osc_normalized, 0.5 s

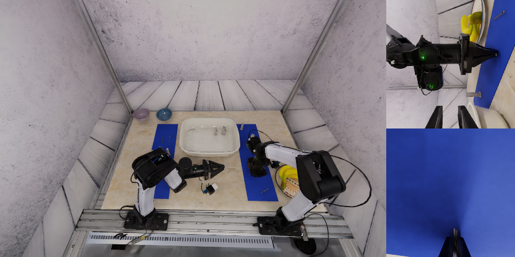R 247 -229 20, -1 0 -100, -99 -17 1, 2. L 219 -45 135, 17 -99 1, 2 -1 -100, 15. Camera -157 50 862, 65 6 -76, 4 -100 -4

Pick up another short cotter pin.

[-0.001, 0.002, -0.011, -0.010, 0.002, -0.007, 0.51, 0.007, 0.008, -0.001, -0.005, 0.002, 0.008, 0.69]
